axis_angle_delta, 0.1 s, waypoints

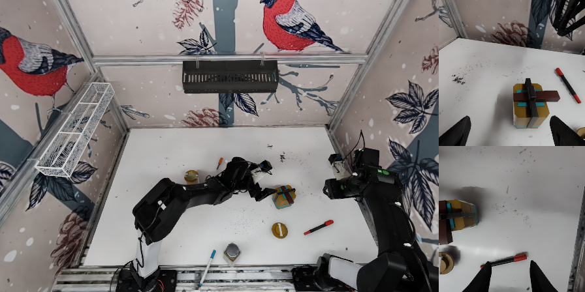R 255 -358 171, 37 4 -93, 11 -99 0, 40. L 315 -146 139, 23 -90 -36, -97 -25 0, 86. Camera -119 49 883, 64 0 -77, -1 -100 -1

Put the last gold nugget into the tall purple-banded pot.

right position: 0.9 -1.6 1.9; rotation: 0.11 -0.70 0.70 4.3; gripper: 4.0
left position: 2.6 3.5 -1.3; rotation: 0.89 0.44 0.15 16.0; gripper: 8.6
